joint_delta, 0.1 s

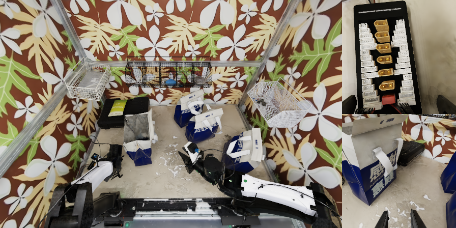R joints 64 53 28 12 23 4, 199 -29 228, 72 65 -23, 67 -74 2, 27. L joints 2 69 23 -27 -31 -61, 199 399 24, 23 52 -82, 92 -39 1, 94. Camera -97 26 839, 66 0 -75, -1 -100 -1

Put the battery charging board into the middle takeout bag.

R500500500500500500499 L508505487513502509493
